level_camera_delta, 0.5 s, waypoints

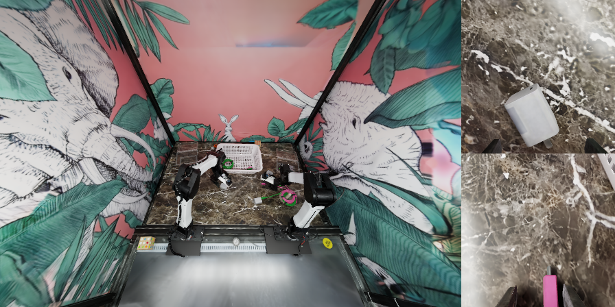R 262 883 426, -65 74 16, 24 0 97, 37. L -50 835 417, 21 95 -21, -69 -1 -72, 65. Camera 900, 1 77 63, 100 -2 0

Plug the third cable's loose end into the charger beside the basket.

R500500500500500500501 L502507499478476457501
